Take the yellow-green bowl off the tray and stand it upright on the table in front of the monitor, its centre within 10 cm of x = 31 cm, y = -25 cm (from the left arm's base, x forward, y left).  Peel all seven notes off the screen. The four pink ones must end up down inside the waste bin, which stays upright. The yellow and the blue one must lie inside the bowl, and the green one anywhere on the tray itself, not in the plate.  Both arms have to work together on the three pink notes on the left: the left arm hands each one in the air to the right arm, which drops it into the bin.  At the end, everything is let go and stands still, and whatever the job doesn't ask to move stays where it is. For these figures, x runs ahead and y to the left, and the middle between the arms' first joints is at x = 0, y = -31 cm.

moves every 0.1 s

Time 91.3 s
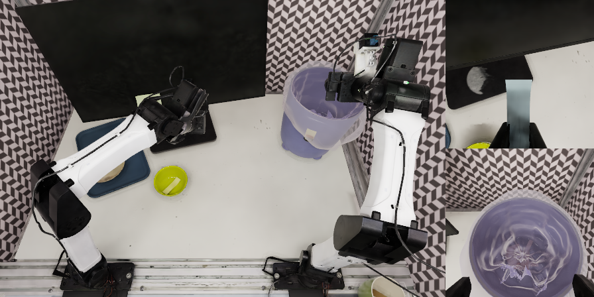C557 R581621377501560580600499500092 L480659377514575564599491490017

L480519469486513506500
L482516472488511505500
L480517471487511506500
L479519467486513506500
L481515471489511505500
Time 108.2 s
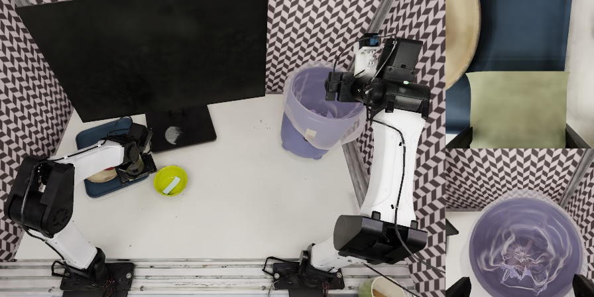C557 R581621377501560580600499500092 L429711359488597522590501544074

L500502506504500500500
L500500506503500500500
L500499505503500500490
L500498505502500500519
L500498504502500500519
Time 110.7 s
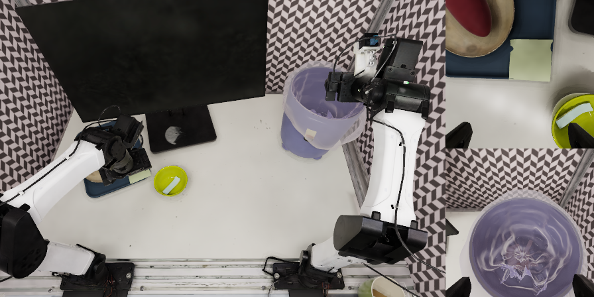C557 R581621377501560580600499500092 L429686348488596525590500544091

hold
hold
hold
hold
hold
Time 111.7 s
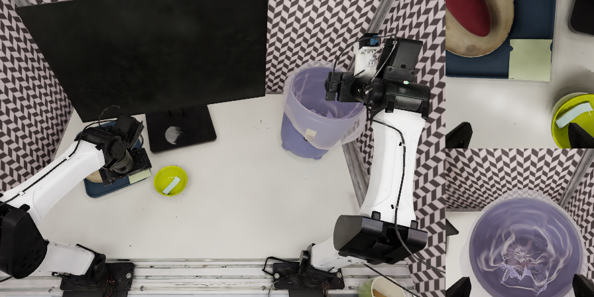C557 R581621377501560580600499500092 L429686348488596525590500544091

hold
hold
hold
hold
hold
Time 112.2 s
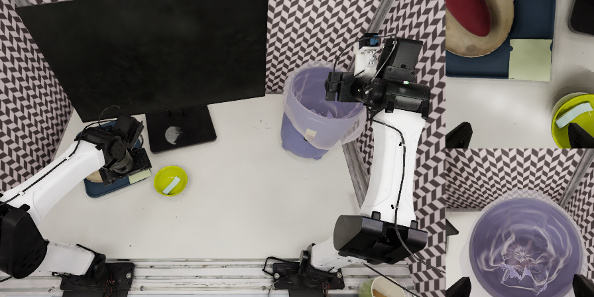C557 R581621377501560580600499500092 L429686348488596525590500544091

done
